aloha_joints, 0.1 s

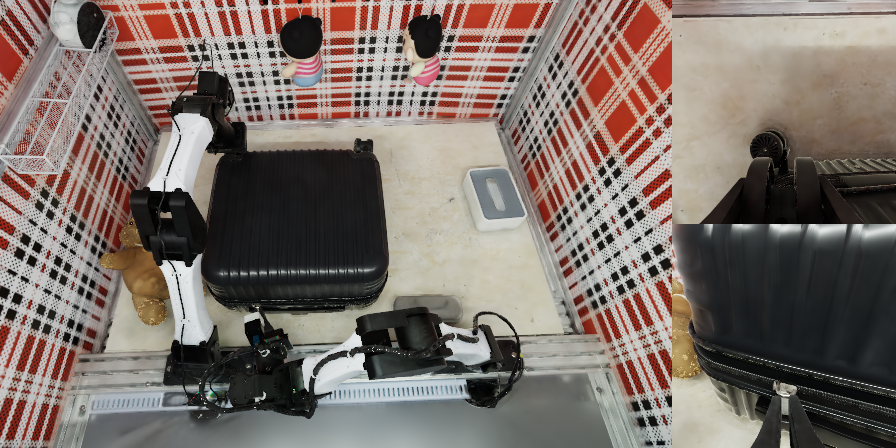R joints 99 131 76 22 82 30, 94 181 102, 96 26 -9, 27 -96 5, 8. L joints -5 123 122 -63 -1 -4, 513 259 183, 43 -2 -90, -3 -100 1, 44. Camera -166 17 930, 50 -1 -86, -4 -100 -1
[-0.089, 2.143, 2.125, -1.103, -0.010, -0.063, 0.49, 1.733, 2.292, 1.321, 0.389, 1.423, 0.516, 0.09]

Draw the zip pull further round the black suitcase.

[-0.089, 2.143, 2.125, -1.103, -0.010, -0.064, 0.00, 1.704, 2.310, 1.387, 0.416, 1.286, 0.456, 0.00]
